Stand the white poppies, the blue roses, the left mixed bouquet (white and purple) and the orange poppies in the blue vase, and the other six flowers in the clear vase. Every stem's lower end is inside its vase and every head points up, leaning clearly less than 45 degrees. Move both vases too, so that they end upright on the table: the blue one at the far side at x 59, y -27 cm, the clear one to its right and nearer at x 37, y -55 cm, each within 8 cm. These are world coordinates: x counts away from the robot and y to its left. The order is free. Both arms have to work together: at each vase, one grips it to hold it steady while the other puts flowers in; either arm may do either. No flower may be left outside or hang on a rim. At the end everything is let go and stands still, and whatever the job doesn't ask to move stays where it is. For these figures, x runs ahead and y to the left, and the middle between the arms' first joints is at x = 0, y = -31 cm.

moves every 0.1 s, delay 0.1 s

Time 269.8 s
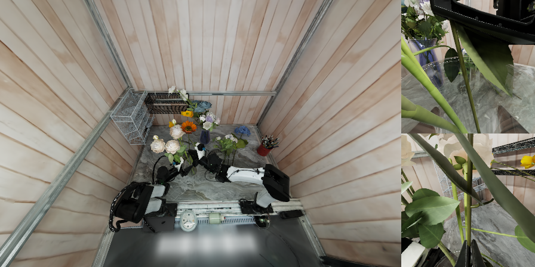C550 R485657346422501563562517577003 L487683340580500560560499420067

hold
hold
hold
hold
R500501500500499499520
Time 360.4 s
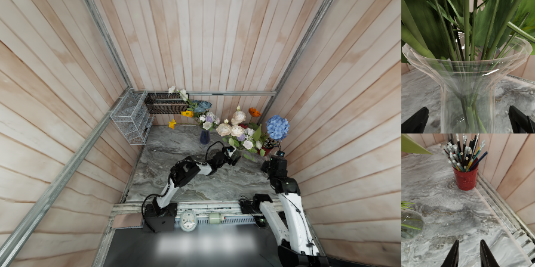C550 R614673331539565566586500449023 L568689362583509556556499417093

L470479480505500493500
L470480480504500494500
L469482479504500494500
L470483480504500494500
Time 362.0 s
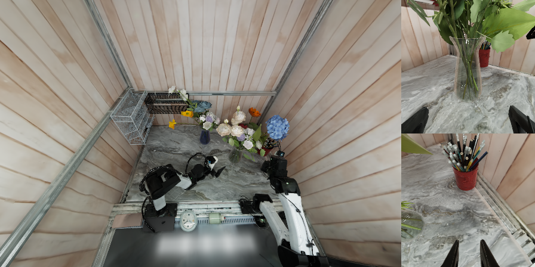C550 R614673331539565566586500449023 L537685341583505556556499417093

L493492497503500497500
L494492498503499497500
L496492500503499497500
L498492501503500497500
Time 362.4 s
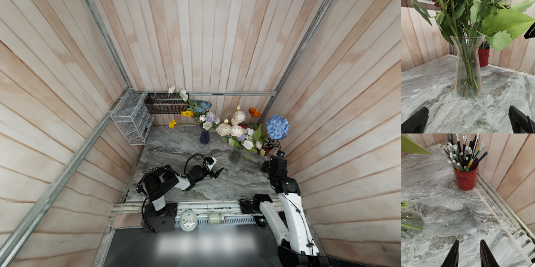C550 R614673331539565566586500449023 L535685339583505556556499417093

L500492501502500497500
L500492501502500497500
L500493502502500497500
L500494502502500498500
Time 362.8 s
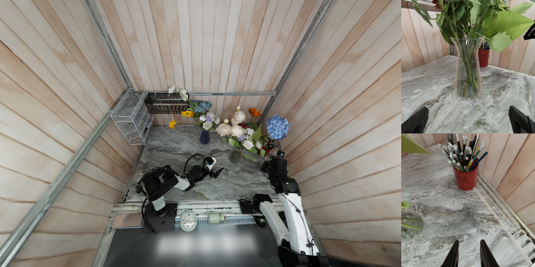C550 R614673331539565566586500449023 L535684339583504556556499417093

L500495502
L500497501
L501498501
hold
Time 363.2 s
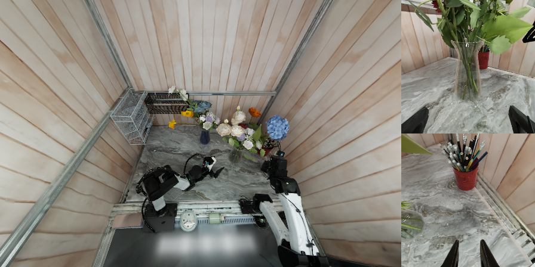C550 R614673331539565566586500449023 L535683339583502556556499417093

hold
hold
hold
hold
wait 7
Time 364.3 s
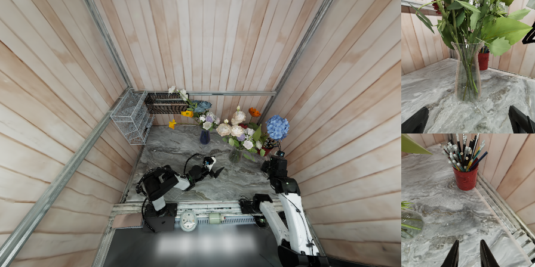C550 R614673331539565566586500449023 L535683339583501556556499417093

hold
L500502500
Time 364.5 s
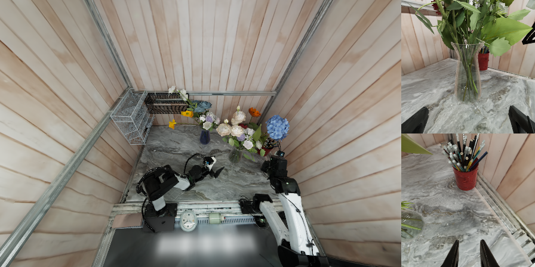C550 R614673331539565566586500449023 L535683339583501556556499417093

done
